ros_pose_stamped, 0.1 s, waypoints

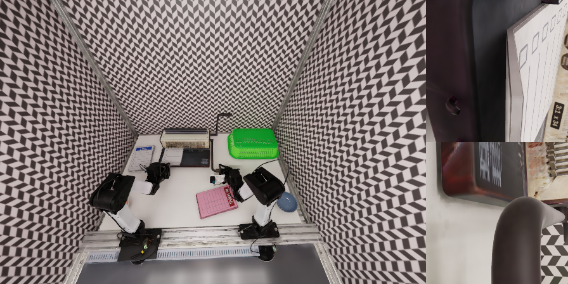R 350 -129 68, 85 43 -31, 36 -4 93, 35. L 403 216 56, 87 -17 -46, 46 -3 89, 2. Camera -126 -61 883, 65 -3 -76, -5 -100 0
right_pose: {position: {x: 0.3498, y: -0.1294, z: 0.0680}, orientation: {x: 0.492, y: 0.643, z: 0.529, w: 0.254}}
right_gripper: {position: 0.0346}
left_pose: {position: {x: 0.4035, y: 0.2161, z: 0.0559}, orientation: {x: 0.641, y: 0.562, z: 0.320, w: 0.412}}
left_gripper: {position: 0.0025}

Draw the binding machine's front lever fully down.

right_pose: {position: {x: 0.3379, y: -0.1337, z: 0.0423}, orientation: {x: 0.513, y: 0.659, z: 0.499, w: 0.230}}
right_gripper: {position: 0.0345}
left_pose: {position: {x: 0.4100, y: 0.2201, z: 0.0633}, orientation: {x: 0.630, y: 0.564, z: 0.333, w: 0.417}}
left_gripper: {position: 0.0000}
